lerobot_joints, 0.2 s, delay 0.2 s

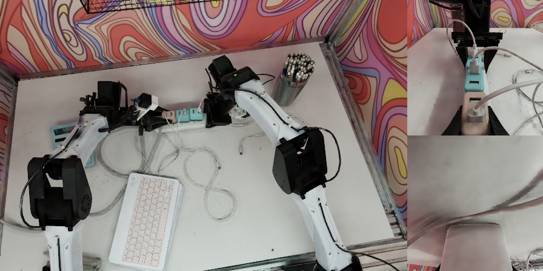R joints 19 153 136 -65 -23 111, 490 -69 14, 0 41 -91, -100 1 0, 40. L joints -11 150 114 -29 74 63, 499 54 56, -5 -97 -25, -100 4 1, 26. Camera 149 -10 792, 35 -5 -94, -15 -99 0
{"right_j1.pos": 18.9, "right_j2.pos": 152.7, "right_j3.pos": 135.9, "right_j4.pos": -65.1, "right_j5.pos": -23.1, "right_j6.pos": 110.9, "right_grip.pos": 44, "left_j1.pos": -10.7, "left_j2.pos": 150.4, "left_j3.pos": 114.4, "left_j4.pos": -28.9, "left_j5.pos": 74.4, "left_j6.pos": 63.5, "left_grip.pos": 28}

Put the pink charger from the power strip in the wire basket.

{"right_j1.pos": 18.9, "right_j2.pos": 155.1, "right_j3.pos": 134.1, "right_j4.pos": -62.7, "right_j5.pos": -22.5, "right_j6.pos": 111.2, "right_grip.pos": 0, "left_j1.pos": -10.7, "left_j2.pos": 148.5, "left_j3.pos": 115.0, "left_j4.pos": -27.9, "left_j5.pos": 78.6, "left_j6.pos": 63.6, "left_grip.pos": 0}
